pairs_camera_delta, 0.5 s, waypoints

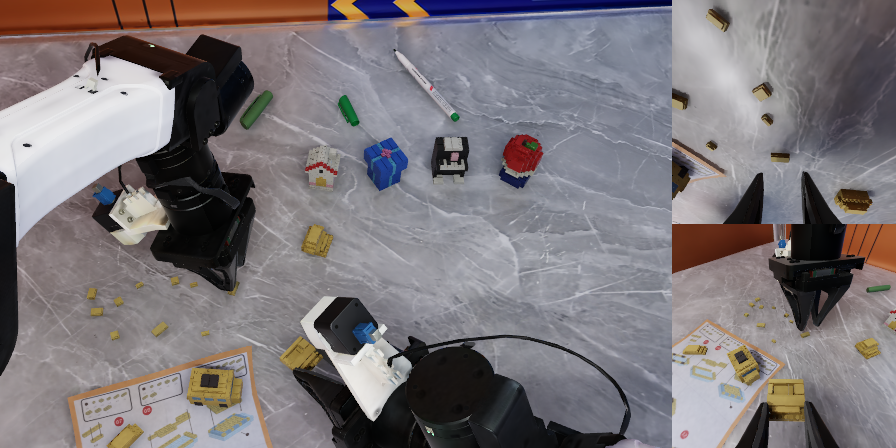R -15 123 654, -71 -26 65, 63 -64 43, 26. L -107 44 763, 17 64 75, 28 -76 58, 28. Camera 703, 2 -54 -84

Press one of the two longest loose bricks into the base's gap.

R: position x=+0 y=+0 z=+0 grip=-26 | L: position x=+1 y=+13 z=+15 rotation rx=-0.1 ry=+0.1 rz=+0.2 grip=-1
